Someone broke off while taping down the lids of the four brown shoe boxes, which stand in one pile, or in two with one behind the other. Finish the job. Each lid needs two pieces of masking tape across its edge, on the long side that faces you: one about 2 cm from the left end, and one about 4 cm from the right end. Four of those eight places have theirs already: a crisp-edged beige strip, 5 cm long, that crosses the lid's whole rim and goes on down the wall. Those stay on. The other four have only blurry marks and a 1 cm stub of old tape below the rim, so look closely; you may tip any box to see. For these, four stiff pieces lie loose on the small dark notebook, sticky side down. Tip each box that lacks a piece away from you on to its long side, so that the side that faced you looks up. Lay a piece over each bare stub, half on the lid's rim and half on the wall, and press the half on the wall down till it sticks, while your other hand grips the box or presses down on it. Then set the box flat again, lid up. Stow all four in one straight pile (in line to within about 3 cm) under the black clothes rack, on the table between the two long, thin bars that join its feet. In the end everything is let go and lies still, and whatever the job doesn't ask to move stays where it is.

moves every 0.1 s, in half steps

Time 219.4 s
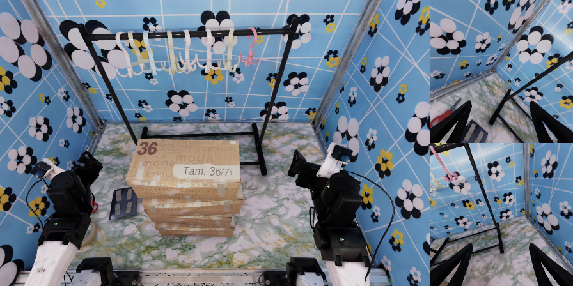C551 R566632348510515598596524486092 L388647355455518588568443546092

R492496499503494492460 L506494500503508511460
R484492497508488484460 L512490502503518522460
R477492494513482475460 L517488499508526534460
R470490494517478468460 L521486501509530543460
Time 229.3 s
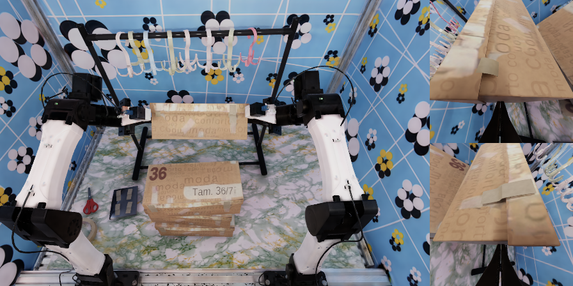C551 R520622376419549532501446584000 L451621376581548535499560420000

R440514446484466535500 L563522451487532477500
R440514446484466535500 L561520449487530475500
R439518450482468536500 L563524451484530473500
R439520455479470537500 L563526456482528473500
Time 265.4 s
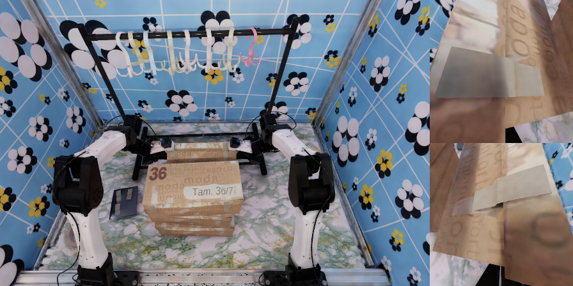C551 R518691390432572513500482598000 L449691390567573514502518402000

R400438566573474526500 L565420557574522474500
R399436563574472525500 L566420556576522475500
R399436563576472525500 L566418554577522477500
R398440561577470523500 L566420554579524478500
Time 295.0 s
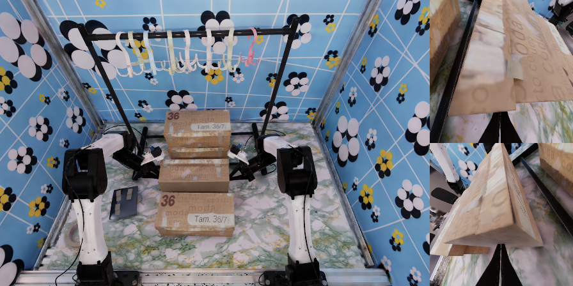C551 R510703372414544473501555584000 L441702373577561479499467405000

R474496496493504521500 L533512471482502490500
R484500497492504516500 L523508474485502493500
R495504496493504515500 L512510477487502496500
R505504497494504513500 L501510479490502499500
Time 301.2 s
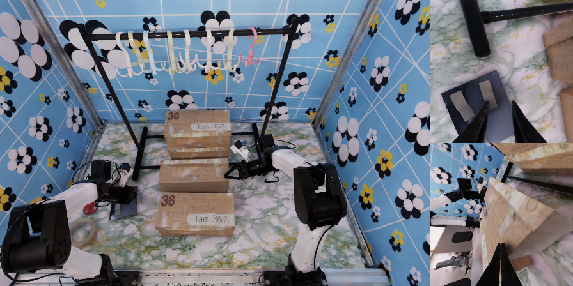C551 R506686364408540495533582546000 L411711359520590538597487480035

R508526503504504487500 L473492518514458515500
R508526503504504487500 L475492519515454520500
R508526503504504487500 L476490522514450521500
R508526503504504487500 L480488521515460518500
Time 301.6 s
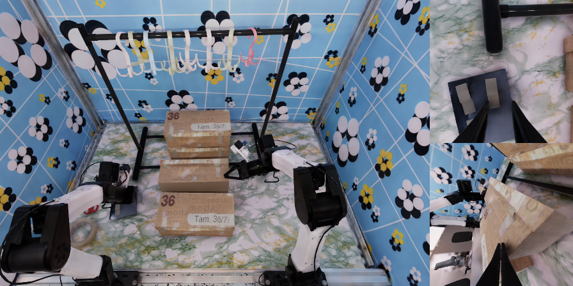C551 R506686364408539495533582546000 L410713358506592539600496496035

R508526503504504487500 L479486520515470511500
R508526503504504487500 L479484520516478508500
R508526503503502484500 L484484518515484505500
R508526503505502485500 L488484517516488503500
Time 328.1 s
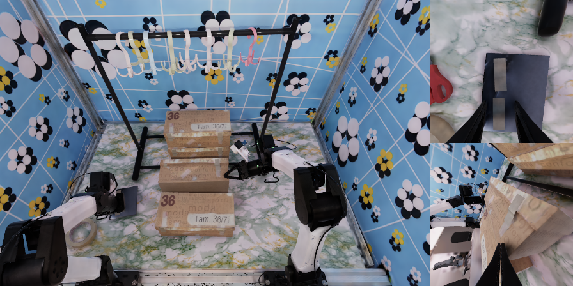C551 R505686365408539496533582547000 L399715349492593537597500522043

R508526501503504486500
R508526501501504485500
R508526501501504485500 L500506494498500499468
R508526501501504485500 L500506494498500499468
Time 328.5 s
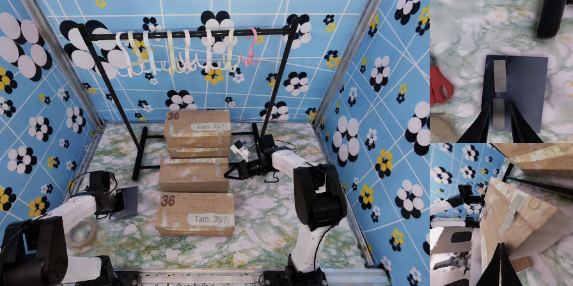C551 R505686365408539496533582547000 L398714350492592538597500522023

R508526501501504485500 L500506494498500499482
R508526501501504485500 L500506494
R508526501501504485500 L500506494
R508526501501504485500 L500506494
R508526501501504485500 L500506494498500499506
R508526501501504485500 L500506494
R508526501501504485500 L502506494
R508526501501504485500 L502504494
R508526501501504485500 L502504494
R508526501501504485500 L502504494
R508526501501504485500 L502504494
R508526501503504486500 L502504494
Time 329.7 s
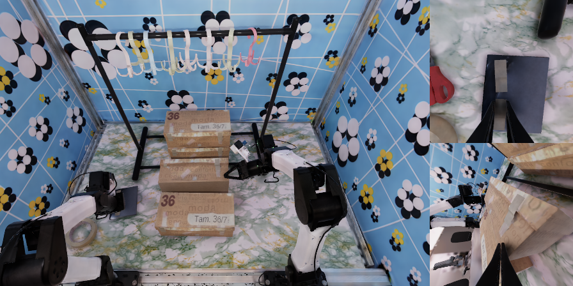C551 R505686365408539496533582547000 L398714350492592538597500523017

R508526501501504485500 L504484487492502499500
R508526501501504485500 L509464480486502497500
R508526501501504485500 L521430507488504498500
R508526501501504485500 L532400544494506498500
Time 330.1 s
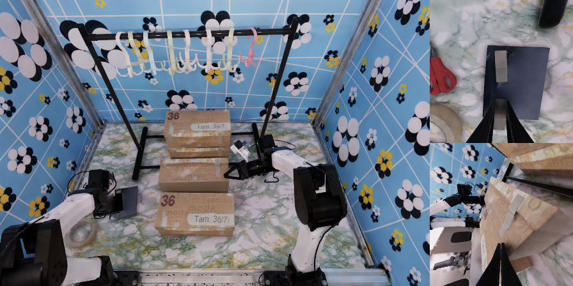C551 R505686365408539496533582547000 L400710348493595531598500521017

R508526501501504485500 L546384576504506499500
R508526501501504485500 L552392578503502499500
R508526501501504485500 L563412565499500497500
R508526501501504485500 L566418562
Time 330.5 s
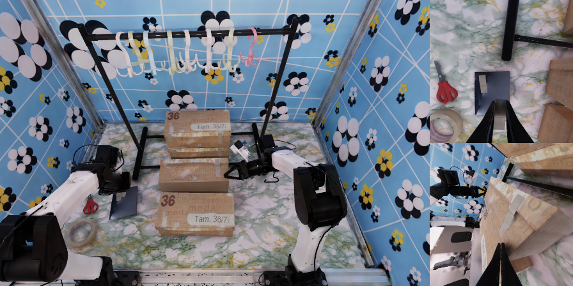C551 R505686365408539496533582547000 L410694361497594535599498515017

R508526501501504485500 L573420560500498500500
R508526501501504485500 L577420561
R508526501501504485500 L576432550502496501500
R508526501503504486500 L570444542501496503500
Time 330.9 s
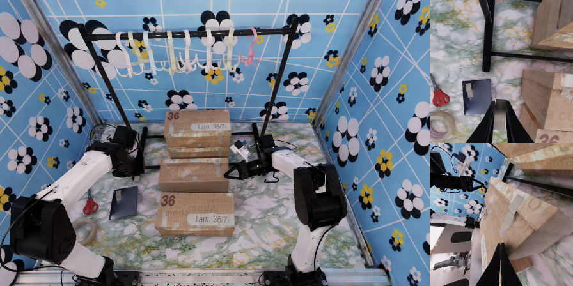C551 R505686365408539496533582547000 L423684371499594535599497511017

R508526501501504485500 L563454533
R508526501501504485500 L563460533503496503500
R508526501501504485500 L564462536506498502500
R508526501501504485500 L563464533508500503500
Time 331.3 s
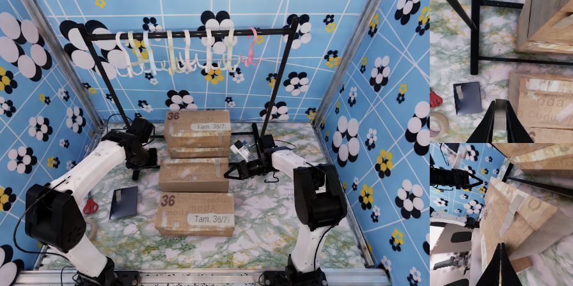C551 R505686365408539496533582547000 L435680375499594534600497509017

R508526501501504485500 L549468531508498503500
R508526501503504486500 L540482526508500503500
R508526501501504485500 L531492521505500504500
R508526501501504485500 L530498518505502504500
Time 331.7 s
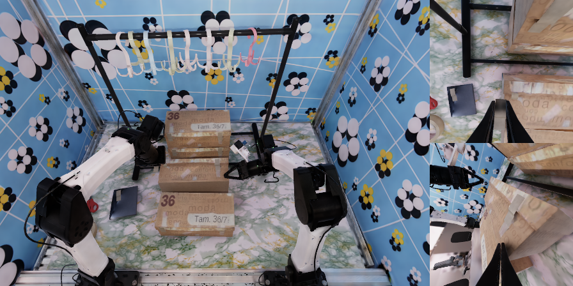C551 R505686365408539496533582547000 L441680377499594534600499506017

R508526501501504485500 L528494522505502504500
R508526501501504485500 L526490523508502503500
R508526501501504485500 L523486525510500501500
R508526501501504485500 L522486522508500501500
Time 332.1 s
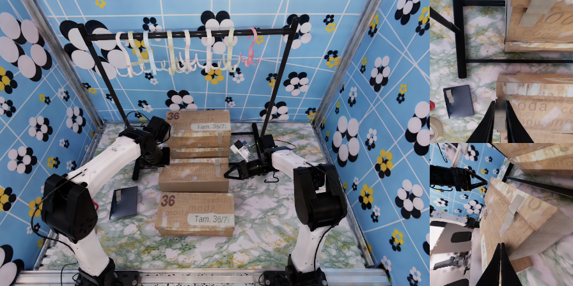C551 R505686365408539496533582547000 L444682377499594533600500503017

R508526501501504485500 L523486525510500501500
R508526501503504486500 L523488525510500501500
R508526501501504485500 L520486523510500501500
R508526501501504485500 L515482524511498499500
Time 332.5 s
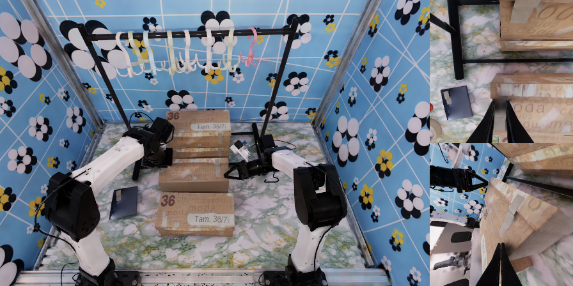C551 R505686365408539496533582547000 L446683377499595533600501502017

R508526501501504485500 L511480525511498499500
R508526501501504485500 L509478524511498499500
R508526501501504485500 L510478522511498499500
R508526501501504485500 L510478522509498499500
R508526501501504485500 L508482520509498499500
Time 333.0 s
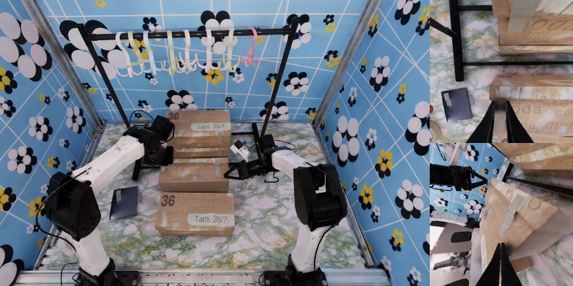C551 R505686365408539496533582547000 L447681379499594535600500502017

R508526501501504485500 L504490512
R508526501501504485500 L501500503
R508526501501504485500
R508526501501504485500
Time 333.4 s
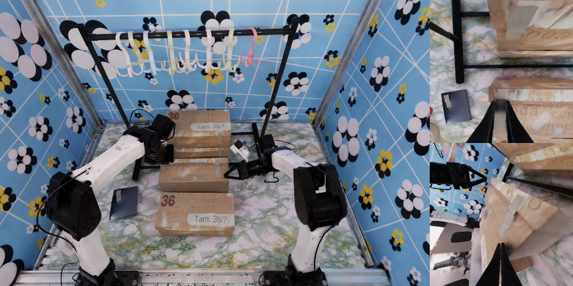C551 R505686365408539496533582547000 L447680381499593537600500503017

R508526501501504485500
R508526501501504485500
R508526501501504485500 L501508503
R508526501501504485500 L503512505
R508526501501504485500 L501518503
R508526501501504485500 L500520500
R508526501501504485500 L499522497
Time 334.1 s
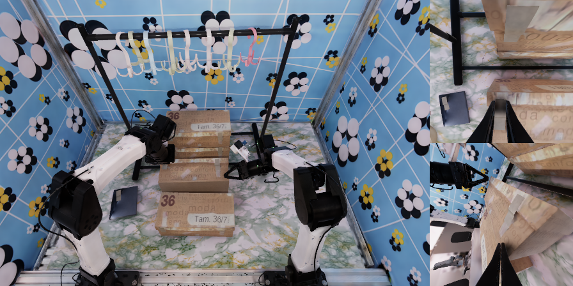C551 R505686365408539496533582547000 L448682382499593538600500503017

R508526501501504485500 L497524495497502501500
R508526501501504485500 L497518495
R508526501501504485500 L497512497
R508526501503504486500 L497510495
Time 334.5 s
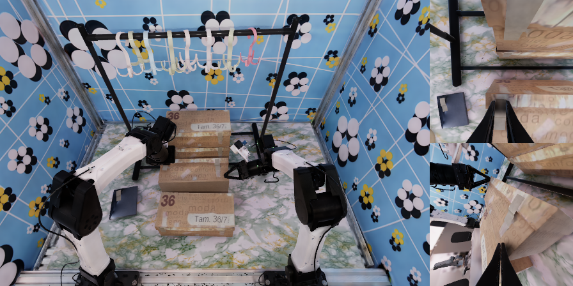C551 R505686365408539496533582547000 L448683382499593538600500503017

R508526501501504485500 L496512494
R508526501501504485500 L496512492
R508526501501504485500 L496512492
R510526501501504485500 L496508492
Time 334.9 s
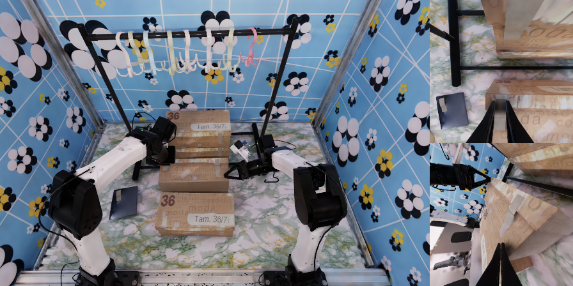C551 R505686365408539496533582547000 L448684382499593538600500503017

R508526501501504485500 L496506494
R508526501501504485500 L496504494
R508526501501504485500 L498504493
R508526501501504485500 L498504493
R508526501501504485500 L498504493
R508526501501504485500 L498504493
R508526501501504485500 L498504493
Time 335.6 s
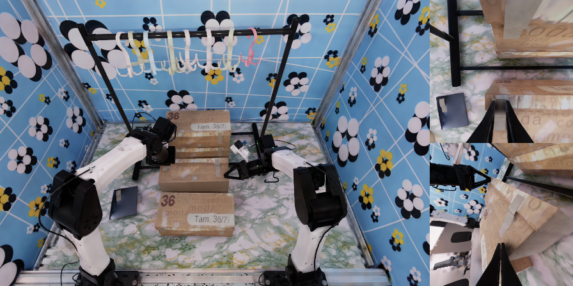C551 R505686365408539496533582547000 L448684382499592538600500502017

R508526501501504485500 L497504495497500501514
R508526501501504485500 L497504495497500501512
R508526501501504485500 L501500498498500499507
R510526501501504485500
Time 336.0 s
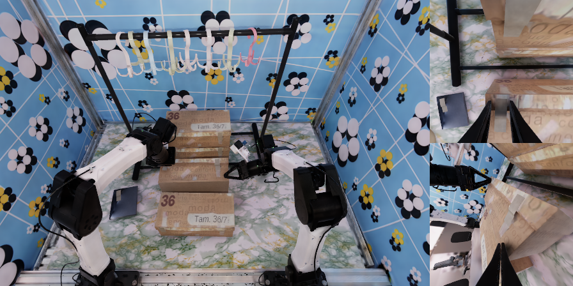C551 R505686365408539496533582547000 L448685381499593537600500502028

R508526501501504485500
R508526501501504485500
R508526501501504485500 L501482496
R508526501501504485500 L502466494
R508526501501504485500 L501462484
R508526501501504485500 L504458482
R508526501501504485500 L506460494509498497500
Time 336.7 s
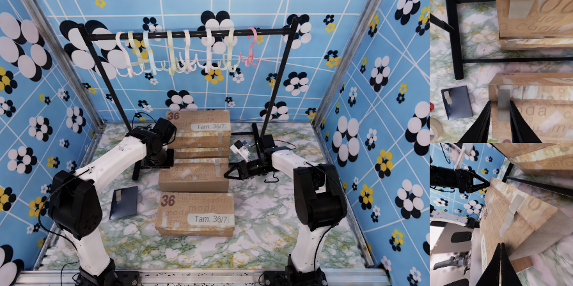C551 R505686365408539496533582547000 L447684377497595531600503501028

R510526501501504485500 L509460492513498494472
R508526501501504485500 L506462494515498494472
R510526501501504485500 L504468495513496494489
R508526501501504485500 L503476503513496494500
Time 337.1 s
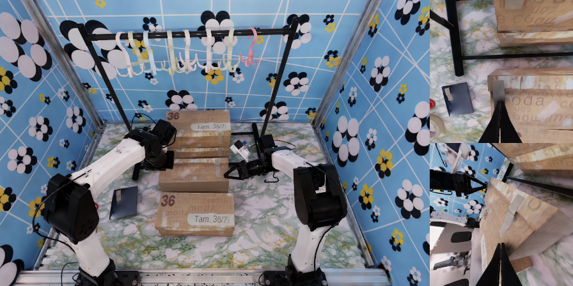C551 R505686365408539496533582547000 L447683374497595531600503500000

R508526501501504485500 L505484510513496494500
R508526501501504485500 L504484512515496494500
R510526501501504485500 L508484515515496494500
R508526501501504485500 L508486515515496494500
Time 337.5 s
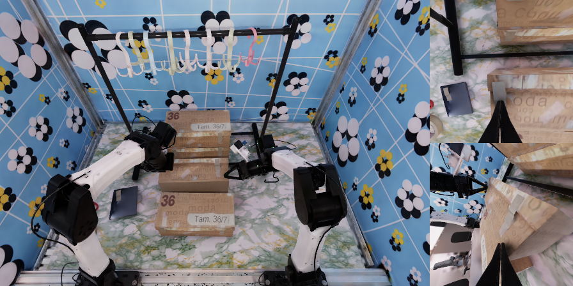C551 R505686365408539496533582547000 L447685373497595531600503500000

R508526501501504485500 L506484515515496494500
R508526501501504485500 L507480517515496494500
R508526501501504485500 L507478517515496494500
R510526501501504485500 L507478517512496496500
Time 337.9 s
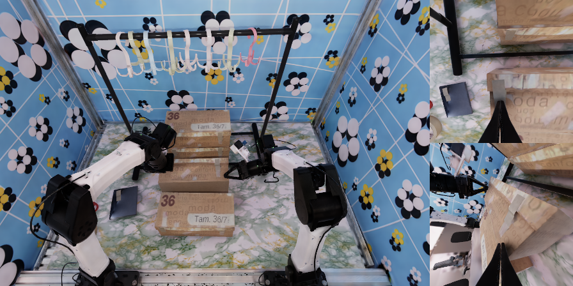C551 R505686365408539496533582547000 L447685373497595531600503500000

R510526501501504485500 L507478517512496496500
R508526501501504485500 L507478517512496496500
R508526501501504485500 L507480517512496496500
R510526501501504485500 L506480515512498496500
R510526501501504485500 L501482511509498497500
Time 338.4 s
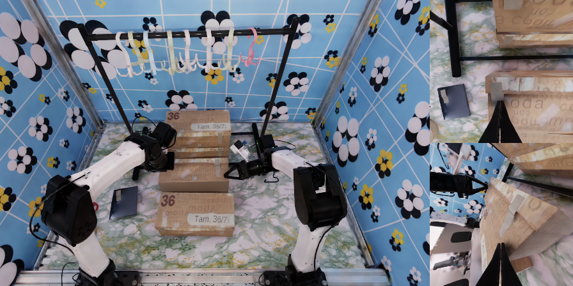C551 R505686365408539496533582547000 L448684374499594534600501501000

R508526501501504485500 L498486506
R508526501501504485500 L497496503
R508526501501504485500 L498502499
R510526501501504485500 L498504499
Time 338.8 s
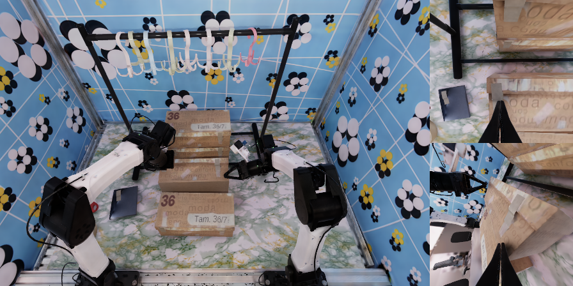C551 R505686365408539496533582547000 L448682375499593537600500502000

R510526501501504485500 L498504499
R508526501501504485500 L498504499
R508526501501504485500 L498504499
R508526501501504485500 L499504497
R508526501501504485500 L501504498
R508526501501504485500 L501504498
R510526501501504485500 L498504499
R508526501501504485500 L498504499
R508526501501504485500 L501504498
R508526501501504485500 L501504498
R510526501501504485500 L501504498
R510526501501504485500 L498504499
R508526501501504485500 L500508500
R508526501501504485500 L499512502
R508526501501504485500 L497520501
R508526501501504485500 L496526501
R508526501501504485500 L497524501
R508526501501504485500 L497518503
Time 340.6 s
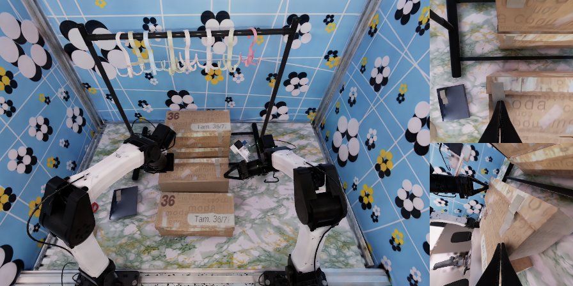C551 R505686365408539496533582547000 L447685374499593536600501502000

R510526501501504485500 L497518503501502498500
R508526501501504485500 L496524501498502499500
R508526501501504485500 L497530497
R508526501501504485500 L495536496493500502500
